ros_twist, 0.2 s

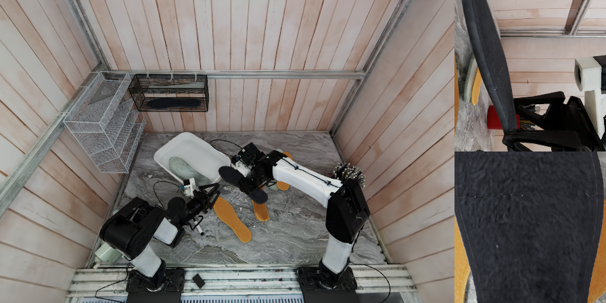R 321 -36 134, 23 23 -95, 67 -74 -2, 61. L 291 90 153, 67 -74 -1, 2 0 100, 55. Camera -122 49 892, 64 0 -77, -1 -100 0

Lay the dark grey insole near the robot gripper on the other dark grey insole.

right_twist: {linear: {x: 0.000, y: 0.000, z: -0.004}, angular: {x: -0.01, y: 0.01, z: -0.01}}
right_gripper: {position: 0.020}
left_twist: {linear: {x: 0.000, y: 0.000, z: 0.000}, angular: {x: 0.00, y: 0.00, z: 0.00}}
left_gripper: {position: 0.055}
